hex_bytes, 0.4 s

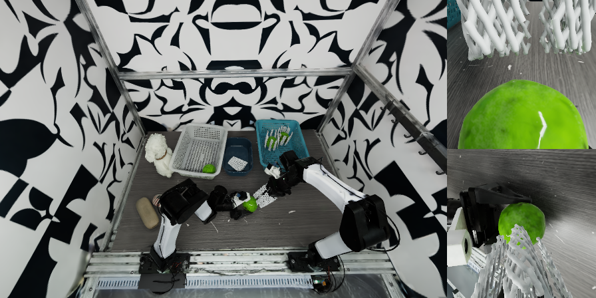R 188 777 370, -57 82 -9, 81 57 12, 20. L 117 882 362, 93 34 13, 14 0 -99, 66. Camera 907, 0 78 63, 100 0 0

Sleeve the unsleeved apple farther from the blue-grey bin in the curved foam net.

83384C85280A7FF740A577FE8047FD800800800627
